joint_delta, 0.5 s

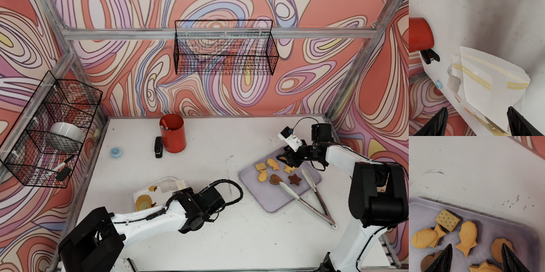R joints -5 109 70 -20 -32 -42, 452 -252 88, 48 50 -72, 72 -70 0, 58. L joints -54 85 48 -41 -41 23, 248 149 93, 61 27 -74, -72 -21 -66, 71. Camera -109 71 890, 64 0 -77, -1 -100 -1

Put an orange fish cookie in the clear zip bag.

R478579588359415293501 L572539461667536603499
